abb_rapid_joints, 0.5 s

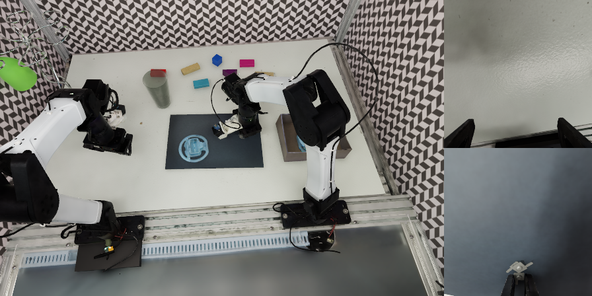R joints 31 110 72 -50 0 -74, 293 -131 17, -1 -1 -100, 97 25 -1, 8. L joints -7 78 57 -68 -1 8, 217 280 103, -1 0 -100, -26 -97 0, 83. Camera -182 -31 836, 46 -1 -89, -7 -100 -2
T_ROB_R: MoveAbsJ [31.1,110.2,71.8,-50.1,0.4,-73.8], vmax, fine, tool0;
T_ROB_R: g_MoveTo 8.0;
T_ROB_L: MoveAbsJ [-7.1,78.4,56.9,-67.7,-0.9,8.4], vmax, fine, tool0;
T_ROB_L: g_MoveTo 82.9;

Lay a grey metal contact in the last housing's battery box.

T_ROB_R: MoveAbsJ [33.0,108.3,79.5,-60.5,0.0,-66.3], vmax, fine, tool0;
T_ROB_R: g_MoveTo 1.7;
T_ROB_L: g_MoveTo 83.1;
